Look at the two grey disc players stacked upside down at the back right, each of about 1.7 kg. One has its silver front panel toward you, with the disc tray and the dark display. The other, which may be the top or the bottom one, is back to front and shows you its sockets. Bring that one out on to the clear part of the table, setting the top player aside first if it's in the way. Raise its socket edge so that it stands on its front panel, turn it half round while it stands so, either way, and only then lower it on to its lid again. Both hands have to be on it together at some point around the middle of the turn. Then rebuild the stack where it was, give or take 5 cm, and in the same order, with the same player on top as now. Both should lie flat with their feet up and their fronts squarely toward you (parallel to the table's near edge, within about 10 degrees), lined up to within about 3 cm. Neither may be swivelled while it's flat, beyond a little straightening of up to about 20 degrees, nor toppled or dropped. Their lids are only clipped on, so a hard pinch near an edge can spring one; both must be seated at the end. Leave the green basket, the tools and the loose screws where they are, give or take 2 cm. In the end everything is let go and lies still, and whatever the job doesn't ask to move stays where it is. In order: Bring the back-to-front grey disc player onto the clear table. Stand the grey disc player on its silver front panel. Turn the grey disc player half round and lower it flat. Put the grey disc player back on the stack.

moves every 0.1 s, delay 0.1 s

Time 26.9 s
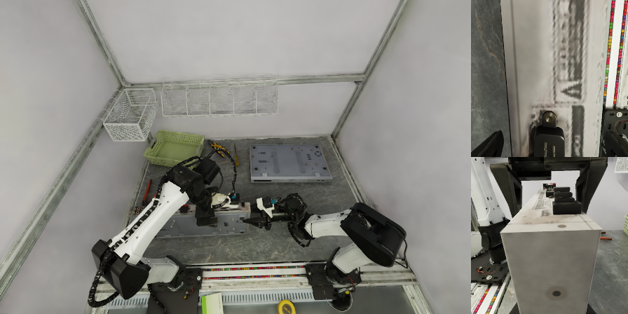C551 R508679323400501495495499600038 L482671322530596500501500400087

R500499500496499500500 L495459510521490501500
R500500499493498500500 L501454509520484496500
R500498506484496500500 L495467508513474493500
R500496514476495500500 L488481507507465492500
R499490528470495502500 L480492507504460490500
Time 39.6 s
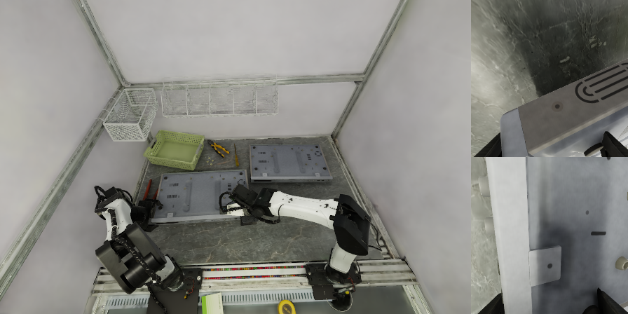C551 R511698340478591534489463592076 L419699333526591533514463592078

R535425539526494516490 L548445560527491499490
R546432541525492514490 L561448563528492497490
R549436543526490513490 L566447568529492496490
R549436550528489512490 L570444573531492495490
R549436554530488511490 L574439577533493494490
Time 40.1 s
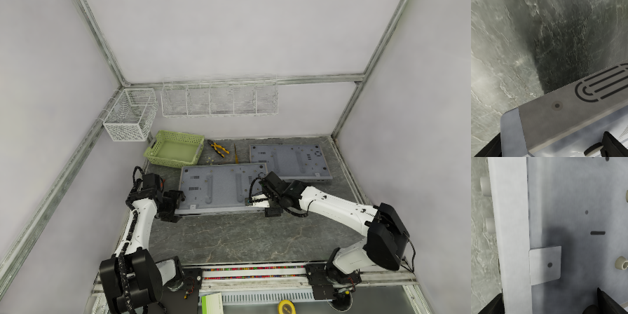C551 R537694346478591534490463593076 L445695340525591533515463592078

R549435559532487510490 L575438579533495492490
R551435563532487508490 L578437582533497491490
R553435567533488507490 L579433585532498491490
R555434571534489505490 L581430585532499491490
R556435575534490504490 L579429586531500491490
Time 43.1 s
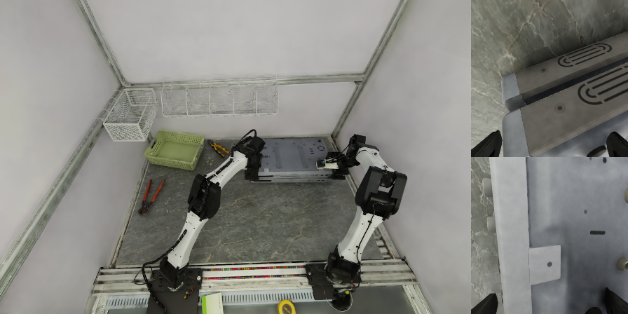C551 R619702395475591533496465593091 L527705393525592531520464591090

R501488501 L503486500501501496500
R501488501 L503487500501501496500
R501488501 L503487500501501497500
R500489501 L503487500501501497500
R500488501 L503487500501501497500
R500489501 L502487501502501497500
R501489501 L502487501502501497500
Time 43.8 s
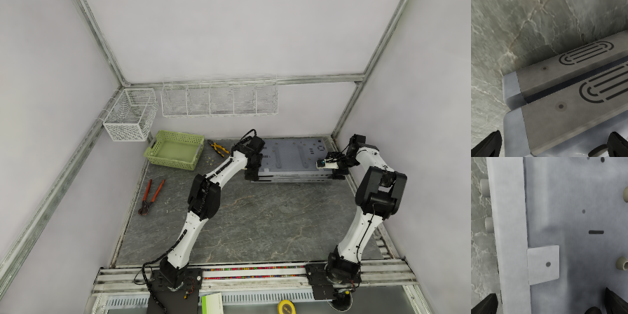C551 R619702395475591533497465593091 L527705393526592530521465591090

R501490501 L502488502502500497500
R501494501 L501488502502500498500
L500488503502500498500
L500488503503500498500
R500502500 L500489503503500499500
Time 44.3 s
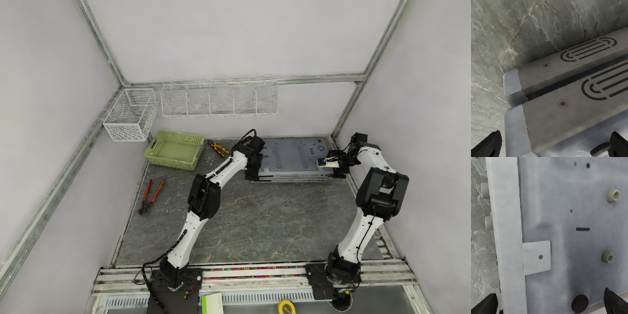C551 R619699395476590536496462593091 L528704392527592528521465591090

L500490503
L500495503
L500500502
hold
hold
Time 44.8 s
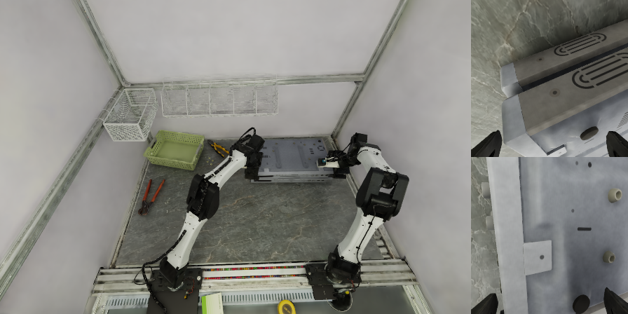C551 R619699395476590536496462593091 L528701392529591530521463591090

hold
hold
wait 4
R500492500501499500500 L500493500501499499500
R499485499503499500500 L500485500502499498500
R499470500506499499500 L502469503506499495500
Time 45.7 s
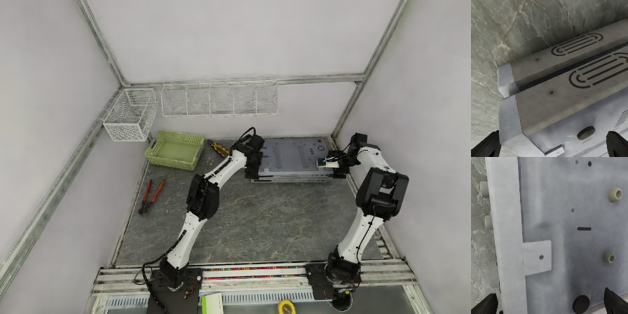C551 R619699395477590536496462592091 L528701393529591531521462590090

R499457500510498498500 L504454505510499492500
R498453492511498498500 L499448497511499491500
R498455485510497498500 L494452489510499492500
R498468471507498500500 L484469472505499496500
R500480462504499501500 L479482463502499498500
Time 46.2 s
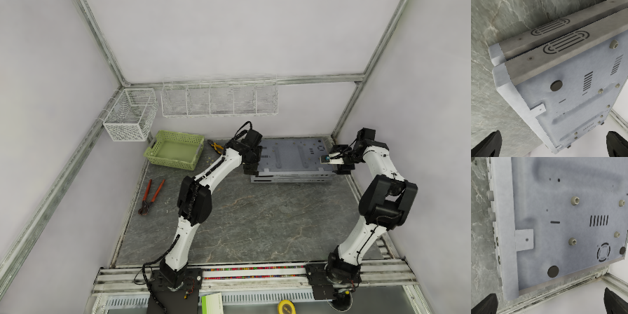C551 R619684393480586546493452587091 L526686391535585540518452586090

R500491464501500502500 L480495463499499500500
R500494472 L484499471499499500500
R499497486 L494501486
R498501493500499503500 L500504494
R498501498500499503500 L503504499
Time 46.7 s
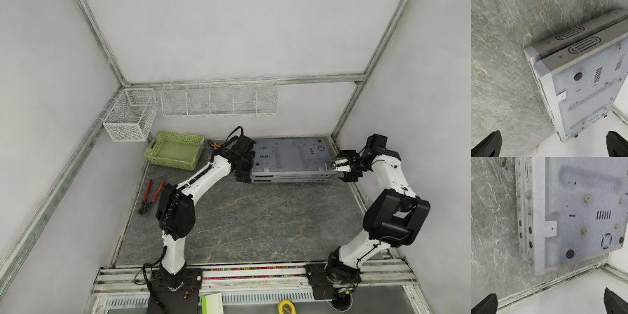C551 R620680381482586548494450586091 L518682379534585541518452586090

R498500499500499503500 L504505498
R498499499 L503505498
R498499499 L503505497
L503504498
L502503498
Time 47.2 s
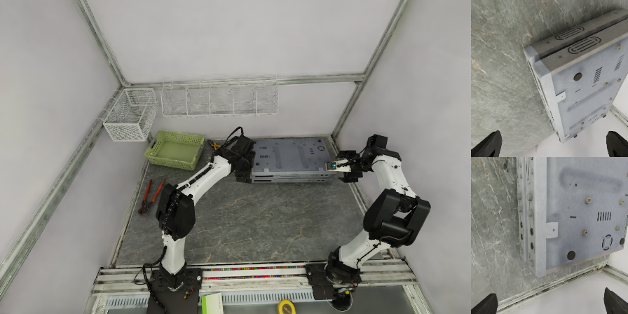C551 R619680381480585548494450586091 L518682379534585541517452586090

L501502499
L500502500
hold
hold
hold
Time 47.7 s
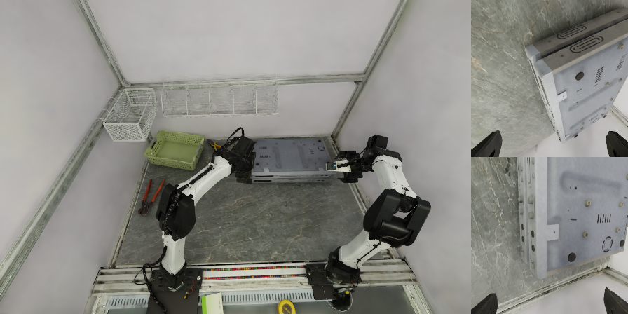C551 R619680381479585548494450586091 L519682379535585541517452586090

hold
hold
hold
hold
hold
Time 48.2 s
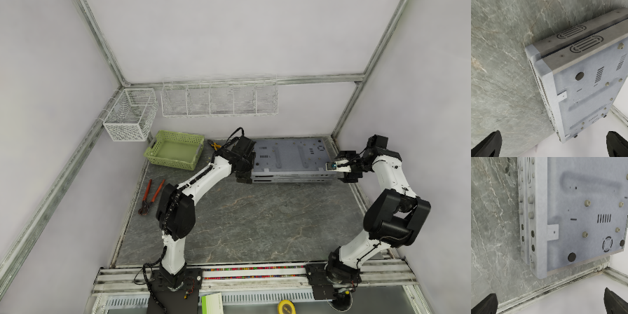C551 R619680381479585548494450586091 L519682379535585541517452586090

hold
hold
hold
hold
hold
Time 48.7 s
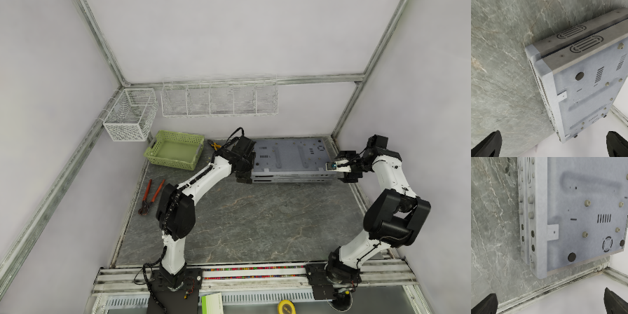C551 R619680381479585548494450586091 L519682379534585541517452586090

done
